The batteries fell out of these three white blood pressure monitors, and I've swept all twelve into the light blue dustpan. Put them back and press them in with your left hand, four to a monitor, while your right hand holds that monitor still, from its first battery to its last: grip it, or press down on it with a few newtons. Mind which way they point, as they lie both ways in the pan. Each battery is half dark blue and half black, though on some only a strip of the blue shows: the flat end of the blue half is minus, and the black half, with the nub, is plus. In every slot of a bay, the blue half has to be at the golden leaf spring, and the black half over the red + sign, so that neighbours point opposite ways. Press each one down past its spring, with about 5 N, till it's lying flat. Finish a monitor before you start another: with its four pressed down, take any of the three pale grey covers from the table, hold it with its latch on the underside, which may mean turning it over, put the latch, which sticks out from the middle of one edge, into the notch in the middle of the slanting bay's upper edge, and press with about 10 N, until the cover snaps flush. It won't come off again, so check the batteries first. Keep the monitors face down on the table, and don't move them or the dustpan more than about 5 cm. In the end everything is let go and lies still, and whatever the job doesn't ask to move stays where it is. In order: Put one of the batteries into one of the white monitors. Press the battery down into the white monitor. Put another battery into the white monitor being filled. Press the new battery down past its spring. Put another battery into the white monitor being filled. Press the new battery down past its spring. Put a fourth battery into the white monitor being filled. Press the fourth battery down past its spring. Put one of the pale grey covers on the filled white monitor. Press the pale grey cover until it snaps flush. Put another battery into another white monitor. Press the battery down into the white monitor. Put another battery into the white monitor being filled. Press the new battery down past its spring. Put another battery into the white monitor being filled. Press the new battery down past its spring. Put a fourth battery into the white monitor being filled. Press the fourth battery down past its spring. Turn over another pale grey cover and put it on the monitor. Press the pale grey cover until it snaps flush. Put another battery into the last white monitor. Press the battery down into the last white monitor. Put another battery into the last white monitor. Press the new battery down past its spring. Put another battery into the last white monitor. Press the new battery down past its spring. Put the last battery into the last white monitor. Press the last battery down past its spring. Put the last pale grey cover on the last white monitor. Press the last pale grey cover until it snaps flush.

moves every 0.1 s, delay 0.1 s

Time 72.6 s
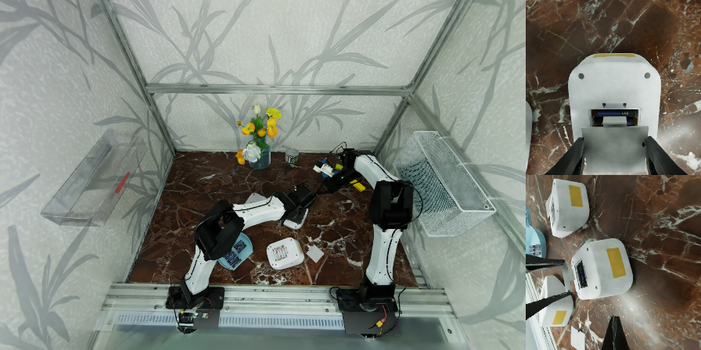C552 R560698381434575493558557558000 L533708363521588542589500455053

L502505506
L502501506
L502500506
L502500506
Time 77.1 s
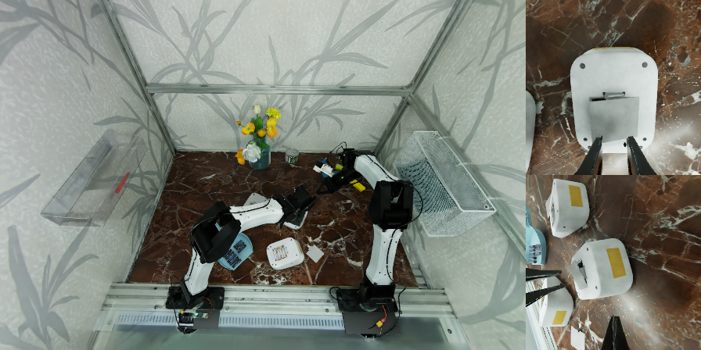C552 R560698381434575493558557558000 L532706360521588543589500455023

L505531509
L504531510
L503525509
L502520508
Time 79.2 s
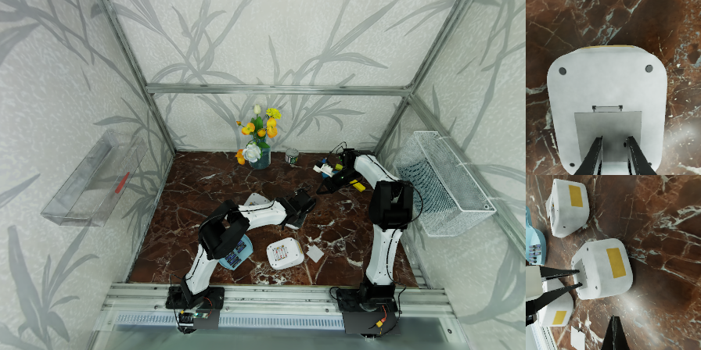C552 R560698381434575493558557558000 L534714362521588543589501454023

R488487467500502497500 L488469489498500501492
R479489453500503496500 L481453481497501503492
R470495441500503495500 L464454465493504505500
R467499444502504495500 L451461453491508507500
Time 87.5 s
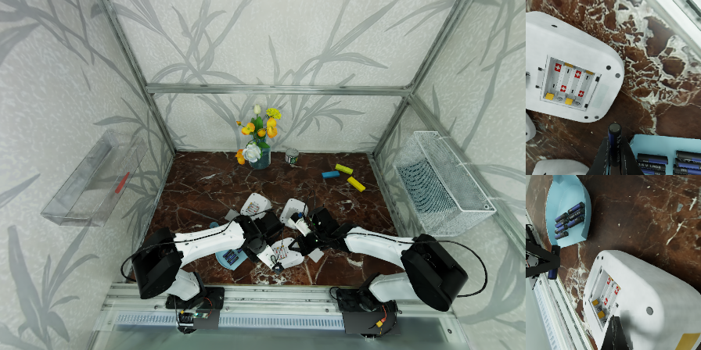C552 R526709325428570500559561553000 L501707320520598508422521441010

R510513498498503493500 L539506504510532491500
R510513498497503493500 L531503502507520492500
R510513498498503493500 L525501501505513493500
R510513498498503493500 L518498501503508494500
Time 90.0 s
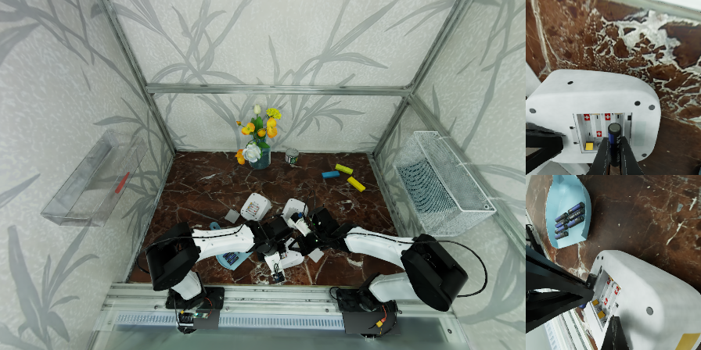C552 R525709325428570500559561553000 L513712320532595508409533475010

R510513497497503493500 L501503502
R510513497497503493500 L500505501
R510513498497503493500 L500506501
R510513498498503493500 L500507501
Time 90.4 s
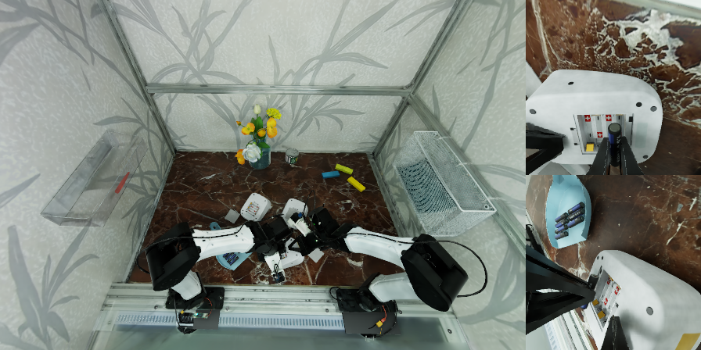C552 R525709325428570500559561553000 L513712320532594509409533475010

R510513498498503493500 L500505501
R510513497497503493500 L500504501
R510513497497503493500 L500502501
R510513497497503493500 L500502502
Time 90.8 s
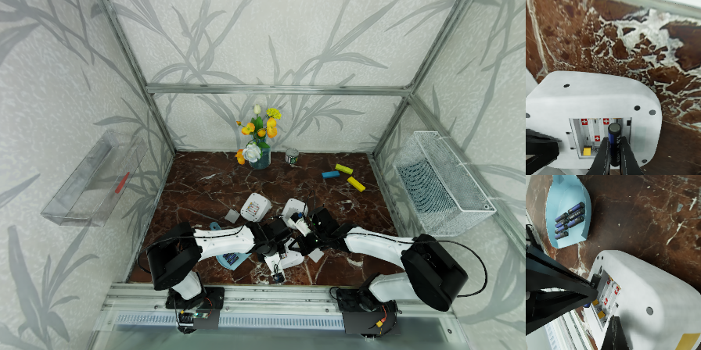C552 R525709325428570500559561553000 L513713320532594509409533475010

R510513498498503493500 L500502501
R510513498497503493500 L500502501
R510513497497503493500 L499502501
R510513497497503493500
R510513498498503493500
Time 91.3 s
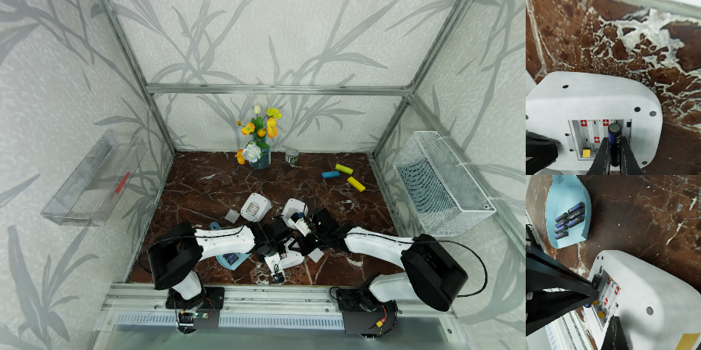C552 R525709325428570500559561553000 L513714320532594509409533475010

R510513498498503493500
R510513498497503493500
R510513498497503493500
R510513498497503493500
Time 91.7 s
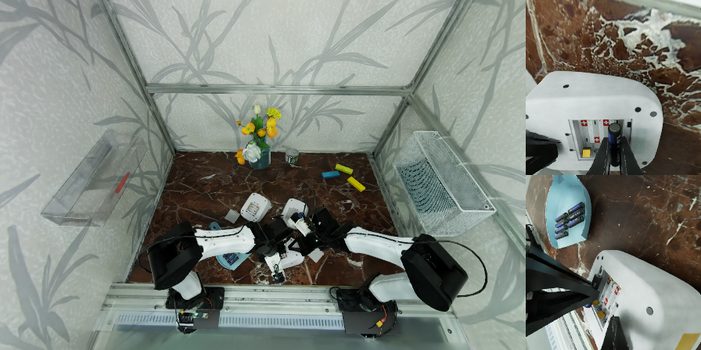C552 R525709325428570500559561553000 L513714320532594509409533474010

R510513497497503493500 L500500501500499500514
R510513497497503493500 L500500501500499500506
R510513497497503493500
R510513498498503493500 L500500501500500500495
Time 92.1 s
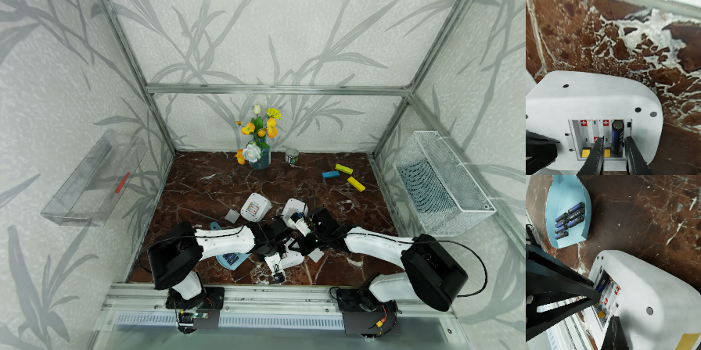C552 R525709325428570500559561553000 L513714320532594509409533474018

R510513497497503493500
R510513498497503493500
R510513498497503493500
R510513497497503493500
R510513498497503493500
R510513498497503493500 L500499500500500500485
R510513497497503493500 L500499500500500500485
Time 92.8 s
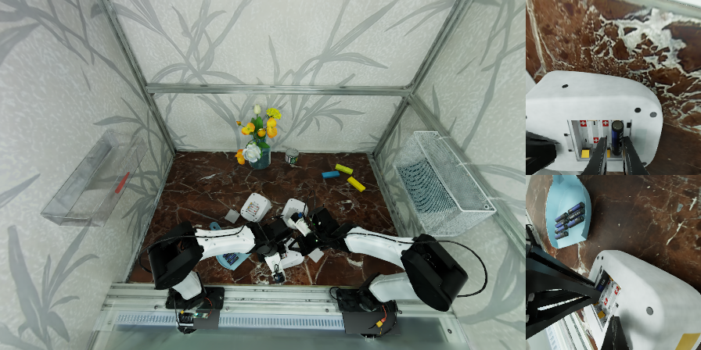C552 R525709325428570500559561553000 L513714320532594509409533474009

R510513497497503493500
R510513498497503493500
R510513497497503493500
R510513497498503493500
R510513498497503493500 L500503500
R510513498497503493500 L499506499499501502500
R510513497497503493500 L499510498498501503500
R510513497497503493500 L499514498498501504500
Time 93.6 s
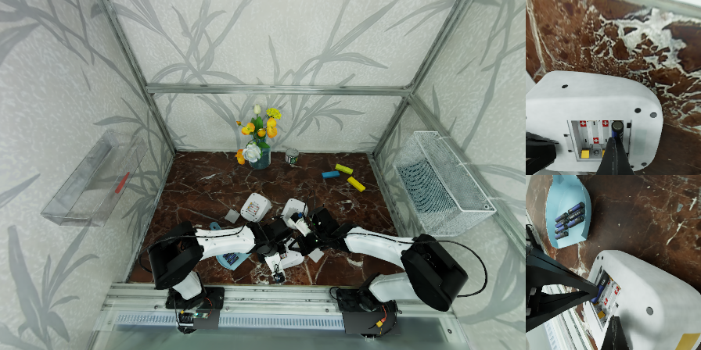C552 R525709325428570500559561553000 L513714320532594509409533474000

R510513498497503493500 L498514498498501504500
R510513497497503493500 L497512498498501504500
R510513497497503493500 L497509499499500503500
R510513498498503493500 L497509498499500503500
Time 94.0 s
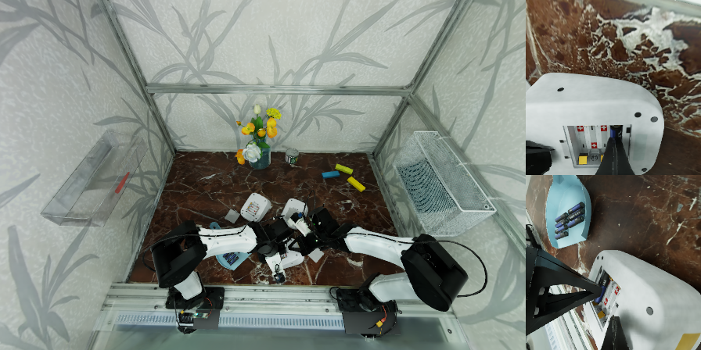C552 R525709325428570500559561553000 L514715320530595508409531473000

R510513497497503493500 L497509498499501503500
R510513497497503493500 L497509499499500503500
R510513498497503493500 L497509499499500503500
R510513498497503493500 L497509499499501503500
R510513497497503493500 L497509499499500503500
R510513497497503493500 L497509499499500503500
R510513498497503493500 L497509499499500503500
R510513498497503493500 L497509499499501503500
R510513498498503493500 L497509499499501503500
R510513497497503493500 L493497498499500503514
R510513497497503493500 L490485497499500503505
R510513497497503493500 L481469495497494503512
R510513498497503493500 L473454493496488503508
R510513497498503493500 L470457495493472502507
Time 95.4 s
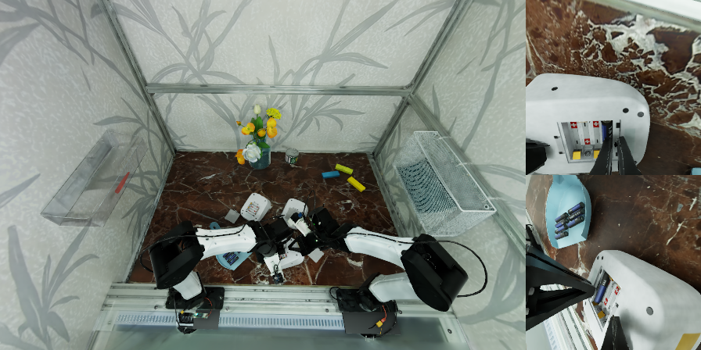C552 R525709325428570500559561553000 L511712318527596506408528472011

R510513497497503493500 L465472496490458503500
R510513498497503493500 L459491495486448506500
R510513498498503493500 L457498494484443507500
R510513497497503493500 L457500494485441507500
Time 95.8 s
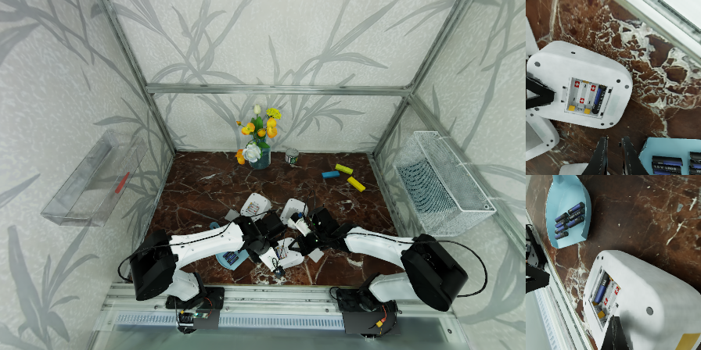C552 R525709325428570500559561553000 L503703317524597508424524439015

R510513498497503493500 L457500494486440507500
R510513497497503493500 L458501494488439506500
R510513497497503493500 L458502494489439506500
R510513497497503493500 L458503493490438506500
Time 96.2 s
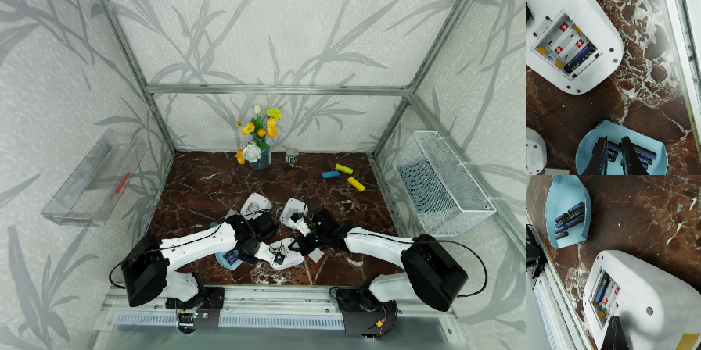C552 R525709325428570500559561553000 L492703316514599506469510406015

R510513497497503493500 L459504494491438507500
R510513497497503493500 L460505494492438507500
R510513497497503493500 L460506494493439507500
R510513498498503493500 L463516495495446507500
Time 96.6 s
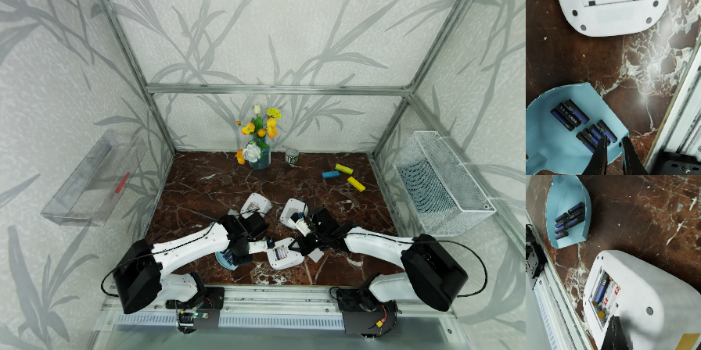C552 R525709325428570500559561553000 L482705315506600502526500404015

R510513498497503493500 L466525497496452506500
R510513497497503493500 L475529499498467505500
R510513497497503493500 L486527504500480502500
R510513498497503493500 L496519507502490500500
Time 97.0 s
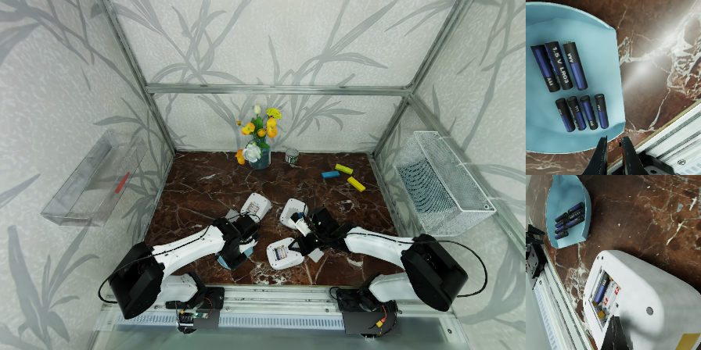C552 R525709325428570500559561553000 L472712313499600497564498423015

R510513497497503493500 L498514508503494499500
R510513498497503493500 L499508506503497499500
R510513497497503493500 L498504505502498500500
R510513497497503493500 L497502503
